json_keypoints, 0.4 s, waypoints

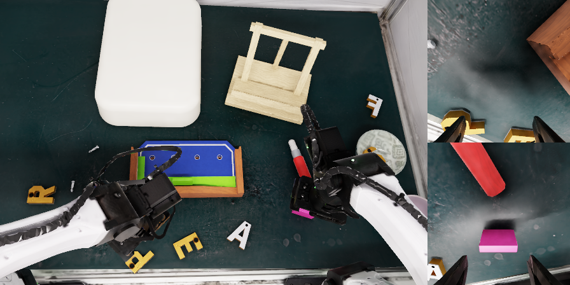R 174 -262 61, 0 0 -100, -32 -95 0, 67. L 137 94 41, 6 -8 -99, 71 -70 10, 75. Camera -5 5 860, 38 -7 -92, -3 -100 7
{"right": {"points": [174.2, -262.5, 181.5, 188.1, -220.8, 61.7, 160.5, -303.2, 61.3]}, "left": {"points": [130.1, 103.8, 160.1, 170.4, 60.5, 45.4, 103.2, 126.9, 36.0]}}

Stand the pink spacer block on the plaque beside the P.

{"right": {"points": [159.2, -267.2, 170.9, 186.6, -222.7, 54.4, 159.3, -305.0, 48.9]}, "left": {"points": [104.4, 119.1, 179.8, 134.6, 61.5, 68.1, 67.1, 128.9, 56.4]}}
